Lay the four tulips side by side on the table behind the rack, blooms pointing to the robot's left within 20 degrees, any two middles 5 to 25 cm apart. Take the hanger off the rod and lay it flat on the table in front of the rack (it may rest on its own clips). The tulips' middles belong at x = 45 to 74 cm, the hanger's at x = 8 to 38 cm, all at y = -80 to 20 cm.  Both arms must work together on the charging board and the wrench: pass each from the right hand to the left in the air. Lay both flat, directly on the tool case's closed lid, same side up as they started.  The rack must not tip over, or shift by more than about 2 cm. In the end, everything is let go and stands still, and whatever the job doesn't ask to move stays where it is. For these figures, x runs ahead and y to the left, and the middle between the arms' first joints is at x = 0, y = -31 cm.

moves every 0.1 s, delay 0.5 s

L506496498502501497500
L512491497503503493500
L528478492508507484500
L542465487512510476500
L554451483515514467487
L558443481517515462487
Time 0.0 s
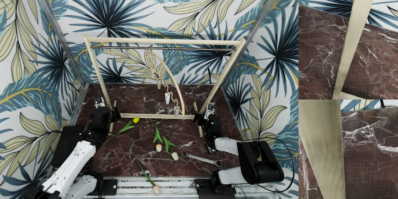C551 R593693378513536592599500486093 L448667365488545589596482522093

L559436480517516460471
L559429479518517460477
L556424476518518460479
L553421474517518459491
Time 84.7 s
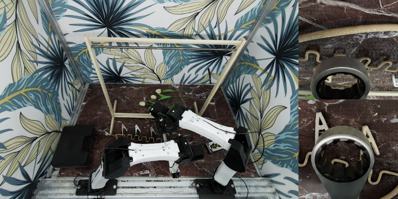C551 R525684343497597526598499518018 L529692320486587547402496480046

L502495502
L501495502
L502495501
L502495501500501497471
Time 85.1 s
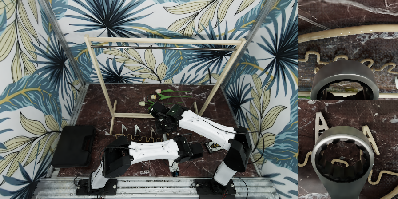C551 R525684343497597526598499518018 L529693321487587547402496480034

L501495500500501498471
L500496500500500498482
L501496500500500498482
L501496500500500498482
L501496500
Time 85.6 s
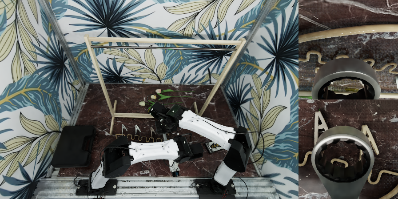C551 R525684343497597526598498518018 L529693321488587547402497480024

L501496500
L501496501
L501497501
L501497501
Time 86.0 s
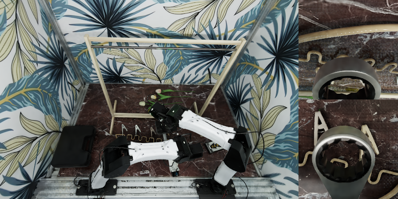C551 R525684343497597526598498518018 L529693321488587547402497481019

L500497502
L500497502
L500497502
L500497502
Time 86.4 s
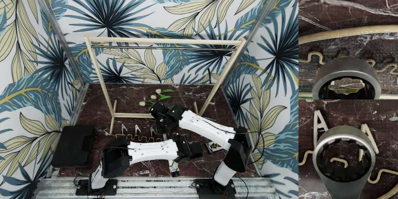C551 R525684342497597525598498518018 L529693320489588547402497481019

L500498502
L500498502
L500498502
L500498502
R500500500500500500523 L500498502
R501500499500500500523 L500498502
R504495496499501499519 L500498502
R507491492498501498500 L499503501
R512480488496504498500 L499508499500500504490
R516470486495506499500 L499509499499499504490
R528467488493513502500 L491509500498493502490
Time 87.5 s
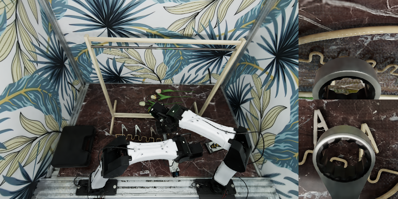C551 R525684342497597525598498518029 L530692320490588546402499481019

R542471490490519504500 L484509501497488501490
R562480492488527505500 L467507505496476498490
R572488494487532505500 L451507506494467497490
R578497490486534504515 L436503507493459495490
